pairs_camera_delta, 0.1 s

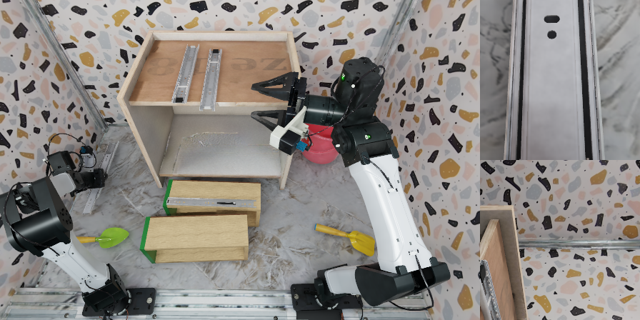R 36 -117 535, -98 -16 14, -1 -62 -78, 66. L -528 62 994, -2 -6 100, 100 -6 2, 39. Camera 878, 0 -62 -79

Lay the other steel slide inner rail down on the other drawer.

R: position x=+0 y=+0 z=+0 | L: position x=-4 y=-33 z=-21 rotation rx=+6.4 ry=-1.1 rz=+2.1 grip=-39
